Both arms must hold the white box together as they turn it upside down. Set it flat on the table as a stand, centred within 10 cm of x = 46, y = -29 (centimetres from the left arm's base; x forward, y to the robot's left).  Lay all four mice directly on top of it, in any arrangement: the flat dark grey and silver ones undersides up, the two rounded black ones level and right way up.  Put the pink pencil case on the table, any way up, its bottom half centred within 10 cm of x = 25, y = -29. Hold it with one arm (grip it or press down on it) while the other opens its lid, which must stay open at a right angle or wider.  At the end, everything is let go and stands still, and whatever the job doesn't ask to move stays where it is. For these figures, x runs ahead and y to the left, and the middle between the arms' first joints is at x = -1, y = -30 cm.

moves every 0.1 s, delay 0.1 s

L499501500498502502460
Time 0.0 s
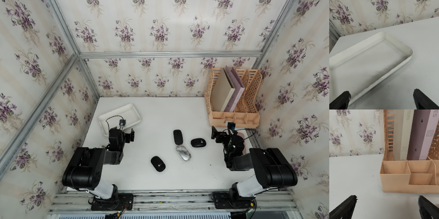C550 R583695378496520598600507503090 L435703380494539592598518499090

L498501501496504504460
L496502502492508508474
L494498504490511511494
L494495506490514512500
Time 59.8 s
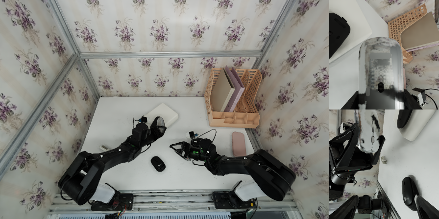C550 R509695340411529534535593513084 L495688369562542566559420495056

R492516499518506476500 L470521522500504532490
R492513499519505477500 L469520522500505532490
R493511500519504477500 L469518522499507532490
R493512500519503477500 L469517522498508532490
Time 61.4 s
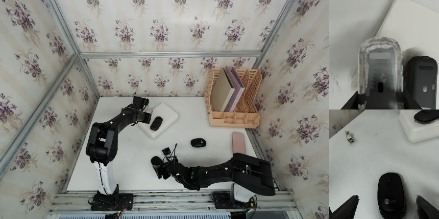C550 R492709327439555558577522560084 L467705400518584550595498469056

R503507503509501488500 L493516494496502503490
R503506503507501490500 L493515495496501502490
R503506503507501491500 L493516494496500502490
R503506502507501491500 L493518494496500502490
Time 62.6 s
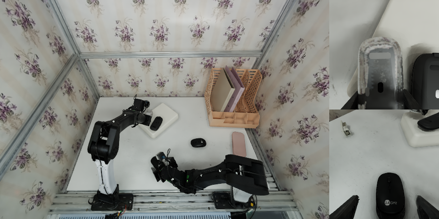C550 R490711327445554564577503564084 L466710401517585549594500467056

R503503502 L496508494496500501490
R501502501 L498505495497500501490
L500503496
L500501497
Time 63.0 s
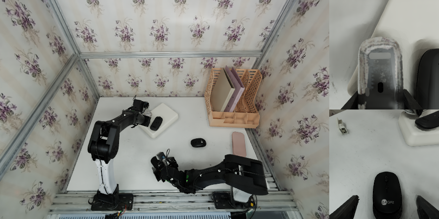C550 R491712327447555565578500563084 L465712400516587547594500467056

hold
hold
hold
hold
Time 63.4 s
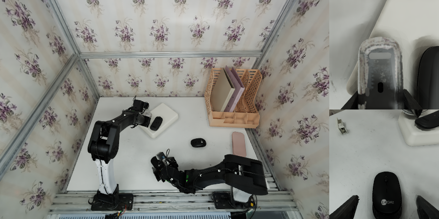C550 R491712327448555565578500563084 L465712399516587546594500467056

hold
R498506503
R496513506500499500500
R493522510
R490525513500497502500
R488520513500497503500 L501498501
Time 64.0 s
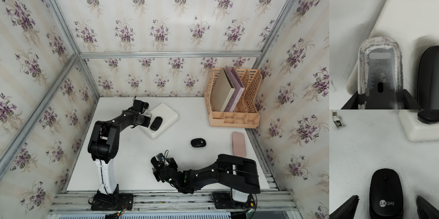C550 R491718329449557565578498563084 L465713399516587546594500467056

R487512511501496505500 L501498501
R487501506501496506500
R489495503501497506500 L501498501
R493494501500497504500
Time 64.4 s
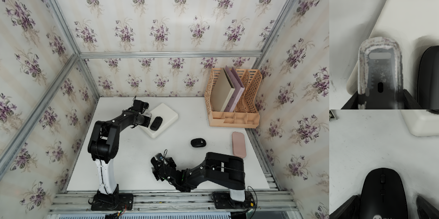C550 R489724332449557564577498564084 L465713399516587546594500467056

R495496501500498503500
R496497500500498502500
R496497501
R497498501499499502460
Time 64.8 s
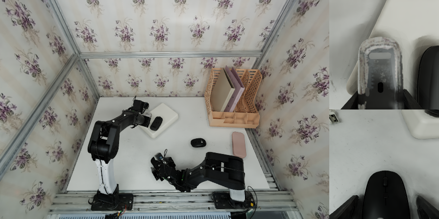C550 R488724332447556564576499564084 L465713399516587546594500467056

R498499501499499502460
R499499500500499501477
R500500499500500501484
R500500500500500500484
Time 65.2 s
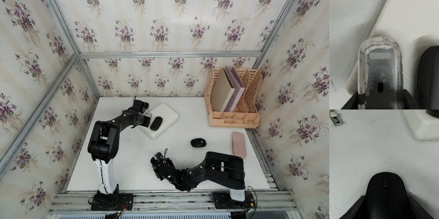C550 R487723332445555563576500565058 L465713399516587546594500467056

R501500500500500500484
R501491499
R502482499
R501467502500502500490 L500499501500500500514
R499453505 L500499501500500500513
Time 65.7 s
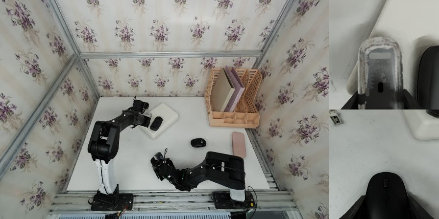C550 R488723332446556563576500565058 L465713399516587546594500467057

R497457506 L500499501500500500511
R495463516500506501490
R496473525499510498490
R497479525498510497490
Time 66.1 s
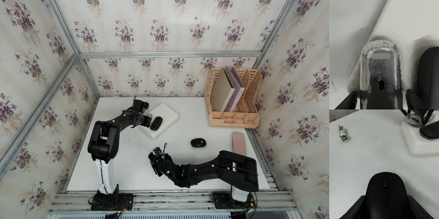C550 R485710334445554564577502564058 L465712399516587547594500467068

R498479530499512497490 L500493499
R500485533498514496490 L500486499
R501490531498513495490 L500483499
R503492535498515496490 L495474499501499500500
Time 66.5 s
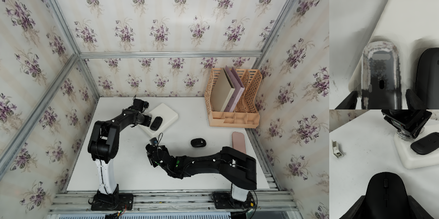C550 R480702344451554569583503556058 L465711399516587546594500467068

R505493537498515495490 L490466498501498500500
R505494533498514496490 L490464499
R506492536498515496490 L476470503501494499500
R508492537498516496490 L462483504500491500500
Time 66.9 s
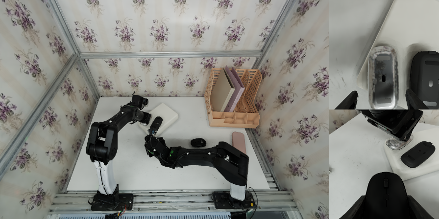C550 R478698356460555573589503546058 L464703400516587547595500468068

R508493533499514496490 L460495501499491500500
R511494535499515496490 L465498501499492500517
R514496537499516496490 L473497501500494500517
R512496534499515497490 L481497500500496500509
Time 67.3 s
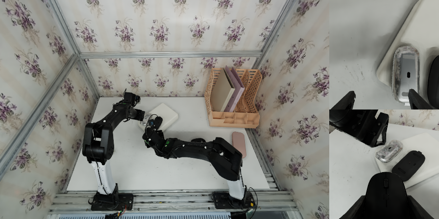C550 R478695367470556577594503535058 L452701402511587548597500477080

R515497536499516497490 L487497500
R518497537499516496490 L493496499
R516497533499515497490 L497496499
R520499535499516497490 L497496499
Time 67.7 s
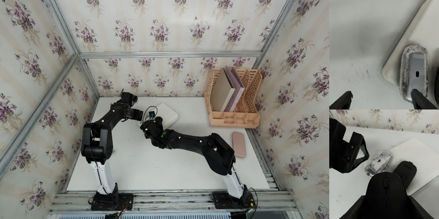C550 R479693380480556580597504522058 L449701402510587548598500480084

R523501536499517496490 L497496500
R522501532499515496490 L497496500
R526503533499516496490 L497496500
R529504533499516496490 L498496500
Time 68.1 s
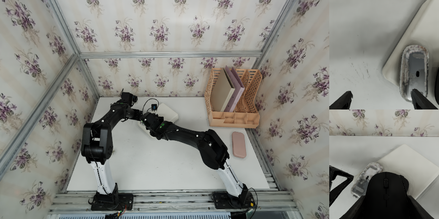C550 R482693392490557582600504509058 L449701402510587548598500480084

R527504531500516496490 L499496500
R530506532500516496490 L500497500
R533508531499517496490
R533508531499517496490
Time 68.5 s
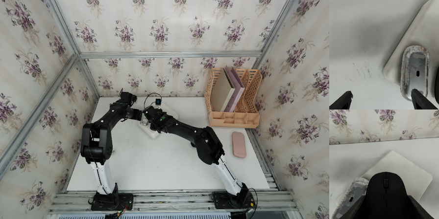C550 R488694403501556583600504496058 L448700402509587548598500480084

R537510530500517496490
R540512528500517495490
R541513526500517495490
R537518522500516496490
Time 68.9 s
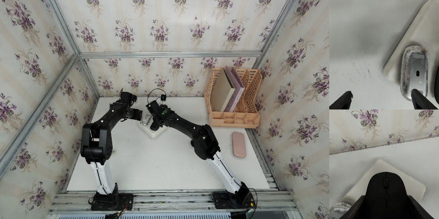C550 R497697415513556582598504482058 L448700402509587548598500480084

R532520516500513496490
R527521509499511495490
R518514504500508496490
R512511502501506497490
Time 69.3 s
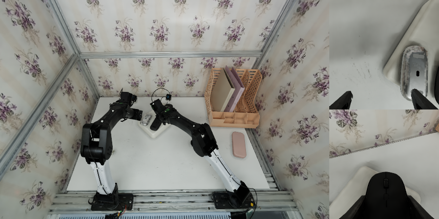C550 R505704421522557579596502471058 L448700402509587548598500480084

R509509500501505497490
R508511500501504497490
R508514499501504497490
R509515498500504497490
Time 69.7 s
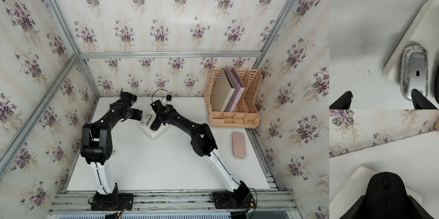C550 R505706422523556579595503470058 L448700402509587548598500480084

R509516498500504496490
R509515498500504496490
R509516498500504496490
R509515498500504496490
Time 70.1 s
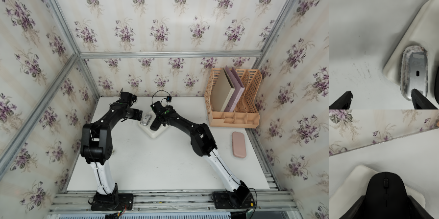C550 R505709422523556579595503470058 L448700402509587548598500480084

R509512498500504496490
R509509498500504496490
R509507497500504496490
R509506497500504496490
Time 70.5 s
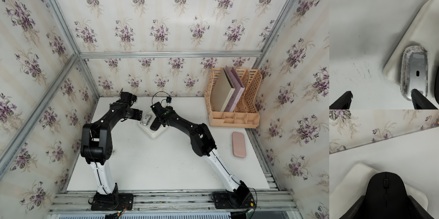C550 R505710422523556579595503470058 L448700402509587548598500480084

R509506497500504496490
R508506497500503497490
R506506497499502497490
R504504498
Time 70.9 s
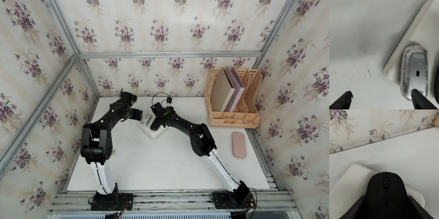C550 R507712422527555579595501467058 L448700402509587548598500480084

hold
hold
hold
hold
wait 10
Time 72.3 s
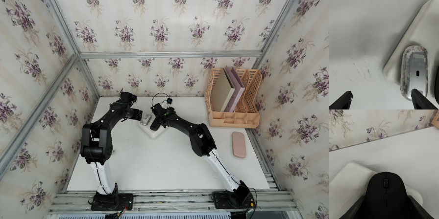C550 R508712421528555579594499467058 L448700402509587548598500480084

hold
hold
hold
R499498500500500501514
R499499500500500501513
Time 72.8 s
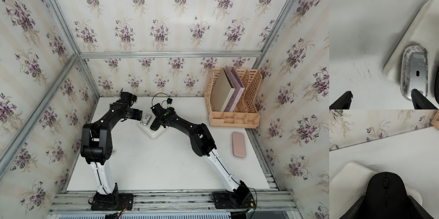C550 R508712421528555578594499467059 L448700402509587548598500480084

R499499501500500501510
R498499501
R498499501
hold
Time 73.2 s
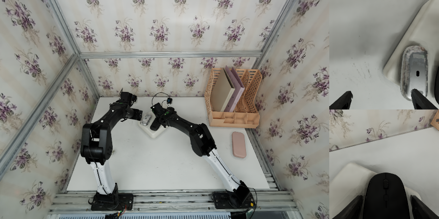C550 R508712421528555578594499466070 L448700402509587548598500480084

R499493499
R499483499
R504470496499500500500
R509459492498500499500
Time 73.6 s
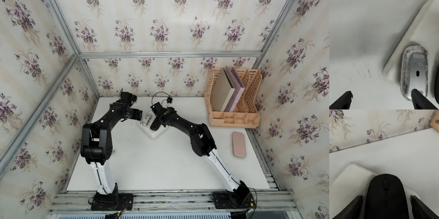C550 R508710421529555578594499466070 L448700402509587549598500480084

R512460491497500499500
R521459485495500499500 L509499496500503499500
R529461480494500499500 L518498493501506499500
R531469479493500498500 L522498492501508499500
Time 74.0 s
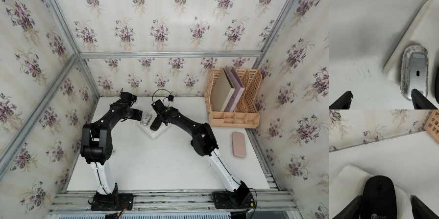C550 R512704418531559575594494466070 L448700402509587548598500480084

R533477477491500498500 L533493490502512498500
R533485475490500498500 L542489489504515497500
R537491470487499497500 L548488486504517496500
R538489468487499497500 L550489485504518496500
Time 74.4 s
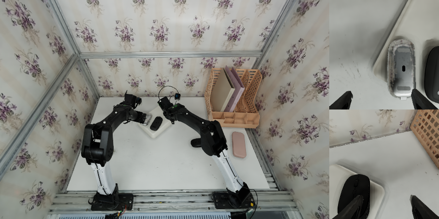C550 R523699412534564569593489465070 L457701398514587547595500470084

R538486469488499498500 L549490486504518496500
R538486469488498499500 L547492486504517496500
R527488476491498499500 L535492490503513496500
R527492475491497500519 L535492489503513496500
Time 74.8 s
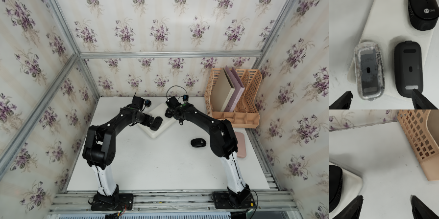C550 R535697404536571560592482465070 L470701393523586545589499455084

R528494474490497500519 L538492488504515495500
R534496468488497500510 L543493486504516495500
R526492477491498501500 L536492488503514496500
R527493476492498501500 L539492488503514495500
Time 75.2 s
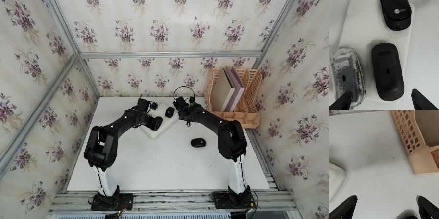C550 R545697398536577552592479467089 L480701390531585543583499444084

R528496473491497502500 L540493488503515495500
R534500467488496501500 L544495486503516495500
R527496475491497502500 L535496488503513496500
R526496476492497503500 L538499487502514496500
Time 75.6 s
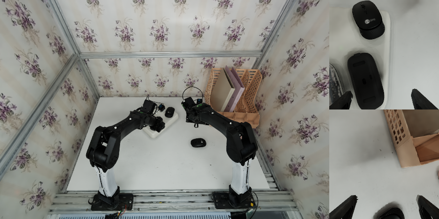C550 R555697391536582545592477468089 L491700387538583541575498434084

R527500473491496503500 L539502486502515496500
R532503468489496503500 L543504485502517496500
R525500475492496503500 L535506488501514496500
R524500475493496504500 L538509486500514496500
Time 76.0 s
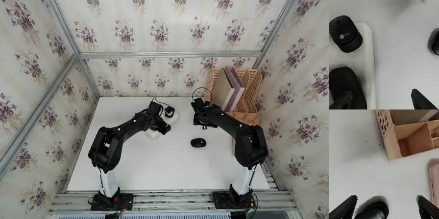C550 R565697385534586538592477470089 L501699383546580538565499424084

R525503473492495505500 L540510486500515496500
R530506469491495505500 L545511485500516496500
R523502477494496504500 L537508488500514497500
R521503477494496505500 L540505489501514496500
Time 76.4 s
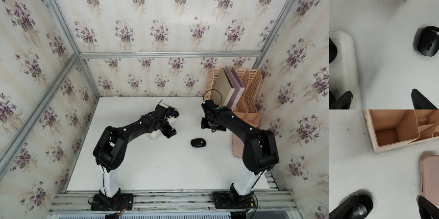C550 R576698377531590531593478471089 L511703378551580532555498417084

R522506476494495506500 L543500491502515495500
R527509471493495507500 L548501490503517494500
R522505477495496506500 L539501491502514495500
R520505479497494506500 L540504487501515495500
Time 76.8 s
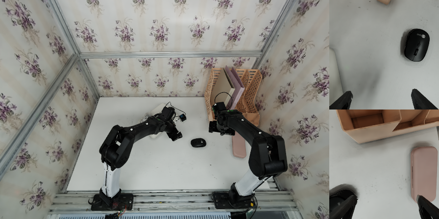C550 R586701371526593524594481471089 L521705375556578527544499410084

R520507478497493507500 L542505487501515494500
R525511473495494508500 L548505488502517494500
R519507480497495507500 L538504490502514495500
R516508482498494507500 L539504487501514495500
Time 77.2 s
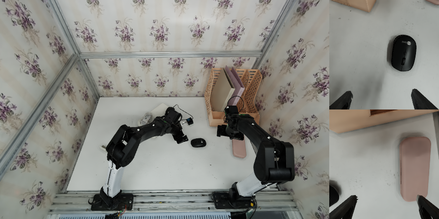C550 R596703364521596519595485472089 L531707371561576520532499405084

R517510480498493508500 L540504486501515494500
R521511477498494508500 L543505487501515494500
R522511478499495508500 L538507488501514495500
R514509482500493507500 L531506488500512496500
